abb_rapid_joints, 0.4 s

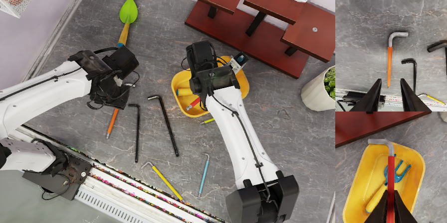R joints 39 128 113 -61 25 61, 424 -53 101, 42 -20 -89, -44 -90 0, 13. L joints -19 93 61 -60 0 -31, 251 219 69, -4 1 -100, 20 -98 -2, 42. Camera 161 -3 752, 19 8 -98, 42 -91 1
T_ROB_R: MoveAbsJ [38.7,128.4,112.5,-61.0,25.3,61.3], vmax, fine, tool0;
T_ROB_R: g_MoveTo 13.5;
T_ROB_L: MoveAbsJ [-19.4,92.7,61.0,-59.8,-0.5,-31.5], vmax, fine, tool0;
T_ROB_L: g_MoveTo 41.7;

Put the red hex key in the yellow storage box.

T_ROB_R: MoveAbsJ [38.8,131.8,104.1,-50.4,25.5,62.0], vmax, fine, tool0;
T_ROB_R: g_MoveTo 0.0;
T_ROB_L: MoveAbsJ [-17.3,92.6,57.4,-55.0,-0.4,-26.9], vmax, fine, tool0;
T_ROB_L: g_MoveTo 42.1;
